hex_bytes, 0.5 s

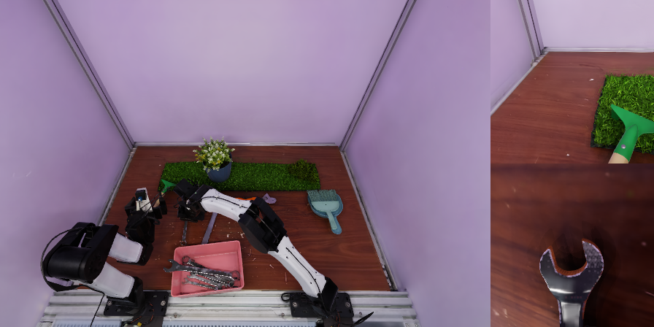R -252 867 440, -43 90 9, 90 43 5, 13. L -396 772 479, -28 14 95, 96 12 26, 93. Camera 886, -1 76 65, 100 1 0

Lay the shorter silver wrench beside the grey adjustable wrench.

81080F7FA800800800FFF800800800800800800000
